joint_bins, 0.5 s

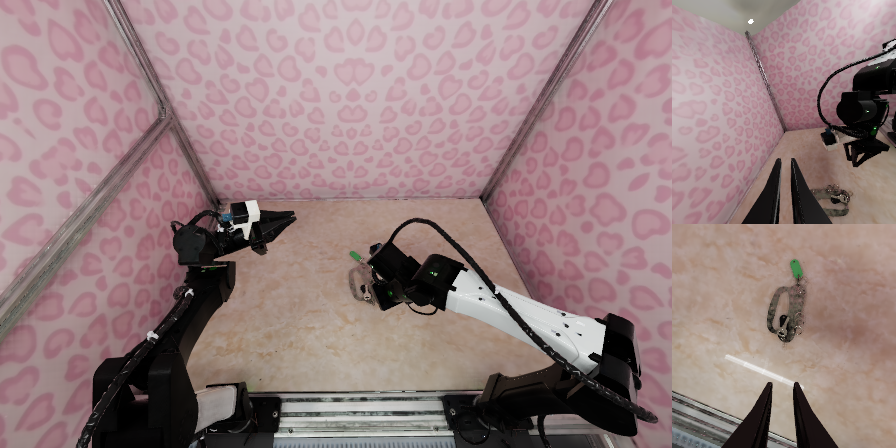R joints 49 86 73 -55 11 24, 250 -64 162, 38 15 -91, 39 -92 1, 21. L joints 4 77 49 60 73 -10, 324 162 379, 32 -94 15, -88 -35 -33, 10. Camera -49 60 800, 64 0 -77, -1 -100 -1

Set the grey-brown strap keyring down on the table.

done
